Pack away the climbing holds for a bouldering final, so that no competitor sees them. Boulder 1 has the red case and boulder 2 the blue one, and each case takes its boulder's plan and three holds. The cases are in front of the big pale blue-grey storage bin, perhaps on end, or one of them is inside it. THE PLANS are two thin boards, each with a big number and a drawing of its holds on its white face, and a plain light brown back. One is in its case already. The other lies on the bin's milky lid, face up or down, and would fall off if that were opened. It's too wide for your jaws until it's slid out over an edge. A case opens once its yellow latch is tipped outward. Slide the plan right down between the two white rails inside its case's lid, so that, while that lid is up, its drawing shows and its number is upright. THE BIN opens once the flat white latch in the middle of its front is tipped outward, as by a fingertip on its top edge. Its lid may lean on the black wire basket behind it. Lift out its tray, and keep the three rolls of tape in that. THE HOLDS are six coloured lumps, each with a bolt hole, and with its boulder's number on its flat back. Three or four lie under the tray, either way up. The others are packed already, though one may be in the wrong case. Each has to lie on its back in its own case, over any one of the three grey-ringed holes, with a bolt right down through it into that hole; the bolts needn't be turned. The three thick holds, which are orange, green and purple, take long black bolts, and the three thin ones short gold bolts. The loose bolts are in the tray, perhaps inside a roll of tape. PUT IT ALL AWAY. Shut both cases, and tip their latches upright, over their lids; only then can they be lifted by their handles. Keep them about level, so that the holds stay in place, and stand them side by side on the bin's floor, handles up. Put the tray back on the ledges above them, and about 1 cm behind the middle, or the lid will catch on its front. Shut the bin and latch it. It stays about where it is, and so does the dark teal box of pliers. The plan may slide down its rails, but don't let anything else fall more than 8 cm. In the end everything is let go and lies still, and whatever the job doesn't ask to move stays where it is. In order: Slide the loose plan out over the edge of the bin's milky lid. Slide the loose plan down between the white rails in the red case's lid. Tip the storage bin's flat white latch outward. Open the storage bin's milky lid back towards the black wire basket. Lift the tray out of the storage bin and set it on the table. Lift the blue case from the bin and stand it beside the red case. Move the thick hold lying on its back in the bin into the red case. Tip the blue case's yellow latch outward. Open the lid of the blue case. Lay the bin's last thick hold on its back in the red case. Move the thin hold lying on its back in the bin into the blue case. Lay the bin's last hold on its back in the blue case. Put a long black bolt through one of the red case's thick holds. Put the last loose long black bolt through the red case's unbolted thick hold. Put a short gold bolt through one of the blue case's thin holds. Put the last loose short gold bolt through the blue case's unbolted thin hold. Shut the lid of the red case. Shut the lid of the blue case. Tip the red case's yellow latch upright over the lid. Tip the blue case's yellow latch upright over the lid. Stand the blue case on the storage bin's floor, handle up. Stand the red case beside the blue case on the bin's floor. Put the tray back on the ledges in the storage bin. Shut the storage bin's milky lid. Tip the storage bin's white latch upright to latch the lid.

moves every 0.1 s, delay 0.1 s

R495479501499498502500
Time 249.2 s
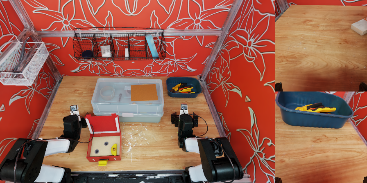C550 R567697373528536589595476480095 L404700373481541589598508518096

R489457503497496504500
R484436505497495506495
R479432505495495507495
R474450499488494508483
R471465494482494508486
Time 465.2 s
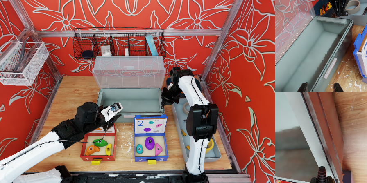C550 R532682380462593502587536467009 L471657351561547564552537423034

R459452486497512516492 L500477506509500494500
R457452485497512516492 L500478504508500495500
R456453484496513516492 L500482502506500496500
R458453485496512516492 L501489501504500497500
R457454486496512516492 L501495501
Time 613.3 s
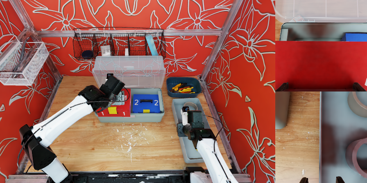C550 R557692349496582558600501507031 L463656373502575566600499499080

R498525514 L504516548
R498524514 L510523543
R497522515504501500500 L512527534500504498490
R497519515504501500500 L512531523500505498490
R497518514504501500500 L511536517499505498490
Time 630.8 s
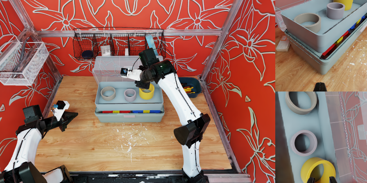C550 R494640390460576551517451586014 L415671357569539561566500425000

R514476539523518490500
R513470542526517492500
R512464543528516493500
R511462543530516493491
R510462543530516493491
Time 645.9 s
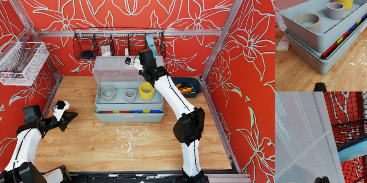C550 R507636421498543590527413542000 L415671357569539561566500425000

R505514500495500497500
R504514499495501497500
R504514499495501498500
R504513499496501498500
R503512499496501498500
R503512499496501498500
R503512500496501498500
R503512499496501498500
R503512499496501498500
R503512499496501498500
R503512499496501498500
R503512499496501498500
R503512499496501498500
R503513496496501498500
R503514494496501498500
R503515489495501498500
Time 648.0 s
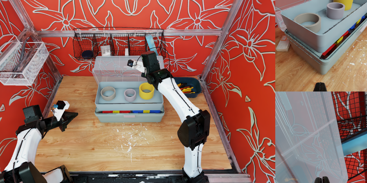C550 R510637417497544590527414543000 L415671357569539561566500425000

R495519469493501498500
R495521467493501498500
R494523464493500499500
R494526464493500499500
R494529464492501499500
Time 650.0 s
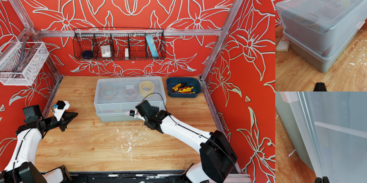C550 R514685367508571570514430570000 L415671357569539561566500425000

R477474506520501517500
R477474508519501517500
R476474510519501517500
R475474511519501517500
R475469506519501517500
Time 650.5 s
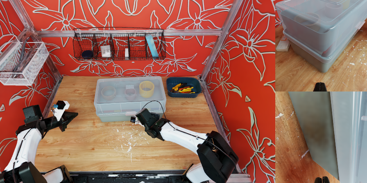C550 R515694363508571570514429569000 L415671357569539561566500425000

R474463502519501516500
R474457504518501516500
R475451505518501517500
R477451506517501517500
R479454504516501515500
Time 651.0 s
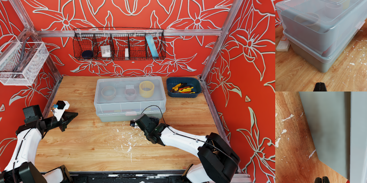C550 R514696359507569572515427567000 L415671357569539561566500425000

R480457503515501514500
R480458502514501514500
R480458502514501514500
R481458502514501514500
R481459505514501514500
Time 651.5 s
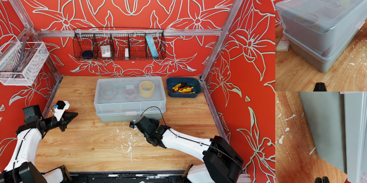C550 R514693356506568573515427566000 L415671357569539561566500425000

R481461507513501514500
R480462509513501514500
R479462510514501514500
R479461511514500514500
R478461511514500515500
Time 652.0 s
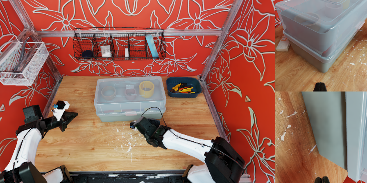C550 R514693354507567573515426566000 L415671357569539561566500425000

R479463512513500514500
R482469512511501513500
R486478510508501510500
R491487507505500506500
R495493504503500504500
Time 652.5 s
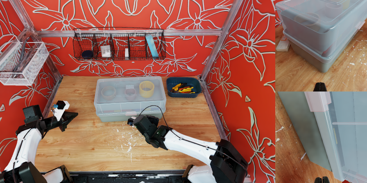C550 R510685357501560580523422558000 L415671357569539561566500425000

R496496502
R498498501
hold
hold
hold
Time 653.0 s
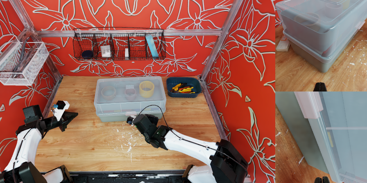C550 R509683357500558581526422557000 L415671357569539561566500425000

hold
R485501501502499499500
R470502503504498500500
R470503504504498500500
R468507506504499499500
R467506507505500499500
R471505506505500499500
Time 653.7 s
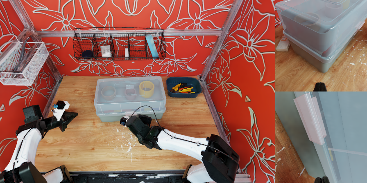C550 R498683358496555584524419554000 L415671357569539561566500425000

R470507506505500500500
R474509506505500500500
R475509506505500499500
R482515507503500499500
R490517509
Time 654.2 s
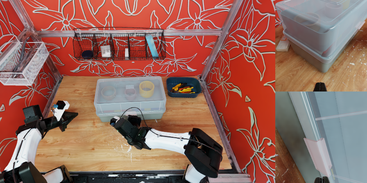C550 R486684360493549587523416549000 L415671357569539561566500425000

R495517509
R499513511
R502509513
R502508514500500497500
R502510512500500497500
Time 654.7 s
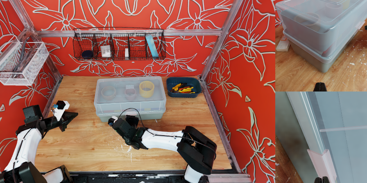C550 R484686362493547588525416547000 L415671357569539561566500425000

R501511510499500496500
R501511510498499496500
R502511512498499496500
R502511512498499496500
R501512509498499496500
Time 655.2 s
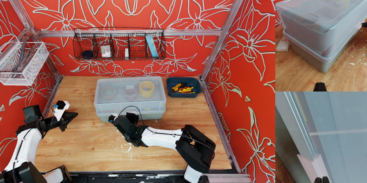C550 R484685365494546589525415546000 L415671357569539561566500425000

R501513507497499497500
R501513506497499497500
R501514505497499497500
R501514505497499497500
R501514505497499497500
R501514504497499497500
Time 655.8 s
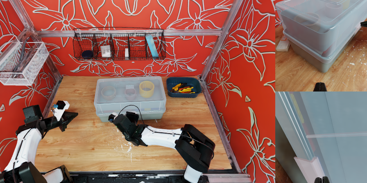C550 R484685367494546589525415546000 L415671357569539561566500425000

R502513501497499497500
R502512501498499497500
R503512501498499497500
R503512501498499497500
R503512501498500498500
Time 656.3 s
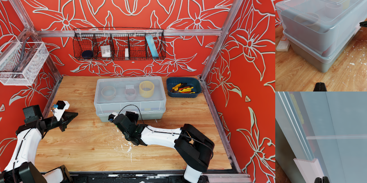C550 R484685367494546589524414546000 L415671357569539561566500425000

R503512501498500498500
R503512501498500498500
R503512501497500498500
R503512501497500498500
R503512501498500498500
R502503498497500498500
R501493495497500498500
R509488484497500498500
R517484473
R531483470498495500500
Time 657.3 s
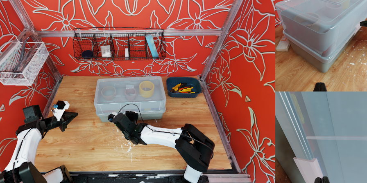C550 R484684367494548588522415548000 L415671357569539561566500425000

R540485472498489501500
R537492479498488500500
R535496489497484500500
R533498494498481500500
R533500495498480500500
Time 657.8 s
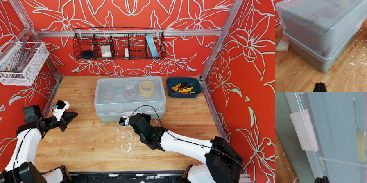C550 R499679360485550585519417552000 L415671357569539561566500425000

R530498494499477500500
R527499494499474501500
R526502492500474500500
R526506491500473500500
R523508490500471500500
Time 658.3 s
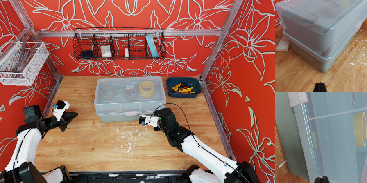C550 R519678362470551580511418556000 L415671357569539561566500425000

R524510490500471500500
R509508487500475500500
R506512487502474501500
R509517489504474501500
R523521495505476501500
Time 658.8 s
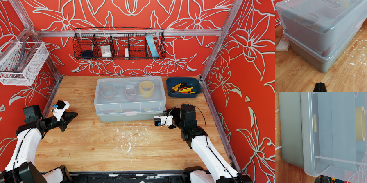C550 R531678364455550574500417556000 L415671357569539561566500425000

R511515493505479501500
R503513499509478503500
R501512507513479505500
R510518515514480506500
R505510510512484505500
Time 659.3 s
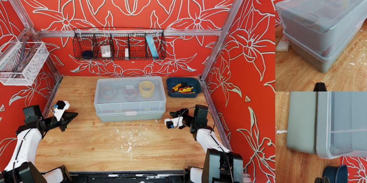C550 R544689368441546567493415552000 L415671357569539561566500425000

R500504513516483505500
R499500520519483506500
R501507524518483507500
R497506526518484507500
R490498528520482507500
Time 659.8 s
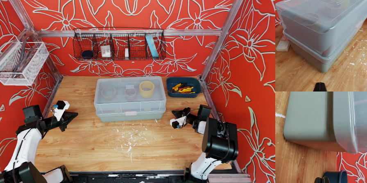C550 R549699377429533562493409540000 L415671357569539561566500425000

R478492522516486505500
R470492514510490504500
R462492503505493504500
R464496500501495504500
R473501496498498503500
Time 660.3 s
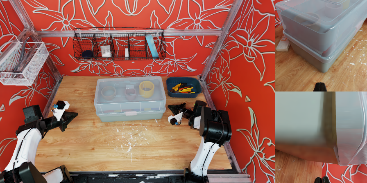C550 R544698386421520558492403522000 L415671357569539561566500425000

R479505493496500503500
R483507489495501502500
R485507487494501502500
R486507487494501502500
R486504486495500502500
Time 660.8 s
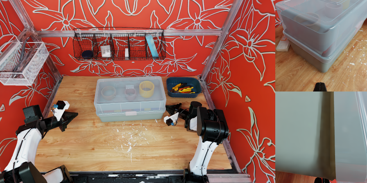C550 R538698385420518557493402520000 L415671357569539561566500425000

R484502485496499502500
R482501484496498502500
R479500482496497502500
R477499480496496502500
R477499480496494502500
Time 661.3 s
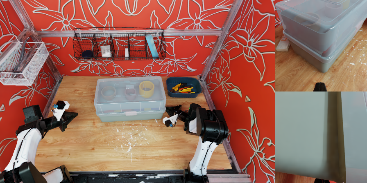C550 R538699384424519562493402521000 L415671357569539561566500425000

R477500480496493503500
R477500481496491503500
R476500481496491503500
R485501477496491503500
R495502473496491503500
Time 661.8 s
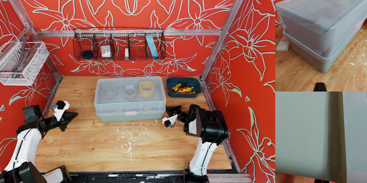C550 R538699384425519564493403521000 L415671357569539561566500425000

R506500472495492504514
R517497475494494504507
R519488476492502505515
R519481476489510505509
R512477473485514506522 L498495493500500500520
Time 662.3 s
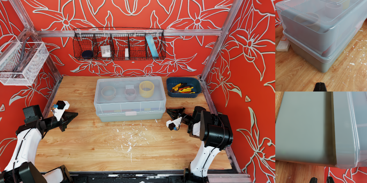C550 R542697376423519561496403525014 L415671357569539561566500425000

R511478476482517507515 L497491487500500500520
R510490485483515506508 L497490488500500500515
R512499487481516507515 L498485487501501500521
R513505487480517507515 L500484486502502500521
R513503485481517506508 L499483485502502499511
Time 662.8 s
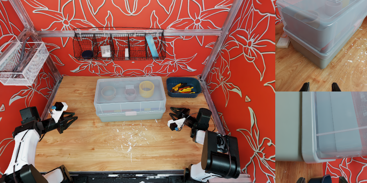C550 R543685369430521568504406534042 L413670354568540562568499426034

R512503490486514504500 L501486488502502499500
R512506492486513504515 L502487490502502499521
R511510492486512504515 L502488491502502499521
R511508491487511504508 L501487492502502499511
R510505491489511504500 L501486493502502499500
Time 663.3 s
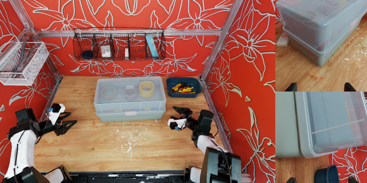C550 R544682365437526573512410542060 L412667350567541561568499426060

R510506492489511504500 L502487492502502499500
R510506492489510503500 L501488492502502498500
R510506493490510503500 L501489493502501498500
R509508495491508502500 L502489495502501498500
R508508497493507502500 L503490497502502498500
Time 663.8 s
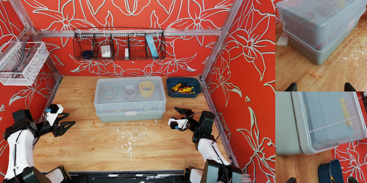C550 R545680363441528575517413546060 L411666348568541561567499426060

R507508498494506501500 L502490498503502499500
R507506499495505501500 L502490499503501499500
R507505499496505501500 L501492500
R507504500497505501500 L501492500
R506503500498504500500 L501493500
